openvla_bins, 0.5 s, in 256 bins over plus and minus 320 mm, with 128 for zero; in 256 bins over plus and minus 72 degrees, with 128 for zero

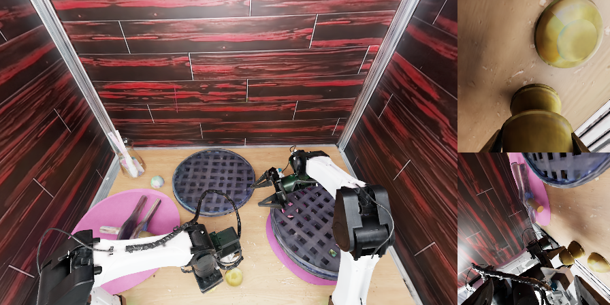R 99 144 727, -92 36 17, 40 83 38, 76. L -67 381 668, 2 71 71, 49 61 -62, 59. Camera 796, -3 -70 -71

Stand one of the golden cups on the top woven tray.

128 128 128 128 128 128 206 129 126 126 128 128 128 157
